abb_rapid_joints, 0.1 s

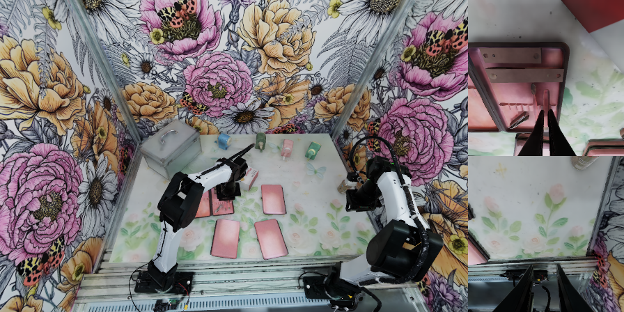R joints -20 88 78 -81 0 -21, 242 -394 154, -1 0 -100, 0 -100 0, 33. L joints -34 120 90 -59 0 -43, 330 88 27, 0 0 -100, 16 -99 0, 7. Camera -130 66 885, 64 0 -76, 3 -100 2
T_ROB_R: MoveAbsJ [-19.9,87.5,78.5,-80.7,0.0,-21.2], vmax, fine, tool0;
T_ROB_R: g_MoveTo 32.8;
T_ROB_L: MoveAbsJ [-33.5,120.3,90.1,-59.3,0.0,-42.7], vmax, fine, tool0;
T_ROB_L: g_MoveTo 7.2;

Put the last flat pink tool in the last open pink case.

T_ROB_R: g_MoveTo 31.8;
T_ROB_L: MoveAbsJ [-33.5,120.2,90.4,-59.4,0.0,-42.2], vmax, fine, tool0;
T_ROB_L: g_MoveTo 1.6;
